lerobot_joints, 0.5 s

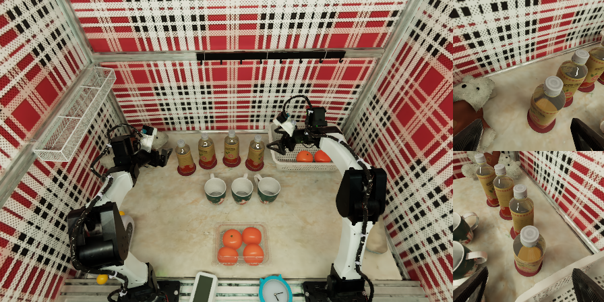R joints 3 120 105 -33 -48 -40, 520 -145 214, 39 77 -50, 89 -45 1, 93. L joints 12 92 62 1 31 17, 471 317 220, 83 -36 -42, -40 -92 -1, 94. Camera -116 34 898, 64 2 -77, 1 -100 -2
{"right_j1.pos": 3.3, "right_j2.pos": 120.3, "right_j3.pos": 104.8, "right_j4.pos": -32.9, "right_j5.pos": -48.0, "right_j6.pos": -40.4, "right_grip.pos": 99, "left_j1.pos": 12.2, "left_j2.pos": 91.9, "left_j3.pos": 62.2, "left_j4.pos": 1.2, "left_j5.pos": 31.4, "left_j6.pos": 16.6, "left_grip.pos": 100}

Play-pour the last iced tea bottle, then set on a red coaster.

{"right_j1.pos": 3.3, "right_j2.pos": 120.7, "right_j3.pos": 105.7, "right_j4.pos": -33.9, "right_j5.pos": -48.1, "right_j6.pos": -40.4, "right_grip.pos": 100, "left_j1.pos": 12.2, "left_j2.pos": 91.9, "left_j3.pos": 62.2, "left_j4.pos": 1.2, "left_j5.pos": 31.4, "left_j6.pos": 16.6, "left_grip.pos": 100}
